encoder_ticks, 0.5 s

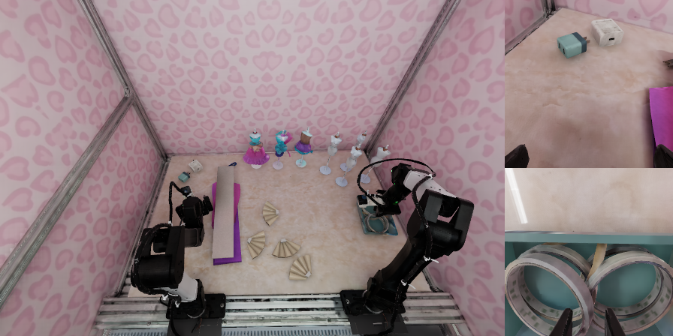R joints -24 108 80 -63 -4 -106, 316 -431 60, -1 8 -100, 99 -13 -2, 22. L joints 2 90 24 38 -13 -11, 385 358 74, 84 26 -47, 34 -94 8, 93. Camera -105 90 878, 64 1 -77, -2 -100 -2
1778,3282,2954,1332,2001,840,22,2076,3072,2322,2484,1901,1917,93

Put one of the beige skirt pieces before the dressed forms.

1826,3234,2979,1274,1994,951,22,2076,3072,2322,2484,1901,1917,93
